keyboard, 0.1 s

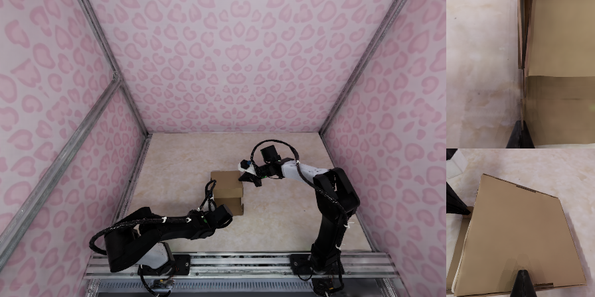R 90 789 455, -83 56 -1, 0 2 100, 0. L -52 861 326, 1 77 64, 100 -5 4, 0. Camera 892, 0 77 63, 100 0 0

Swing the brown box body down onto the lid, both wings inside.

R> f4 s4 L> x1
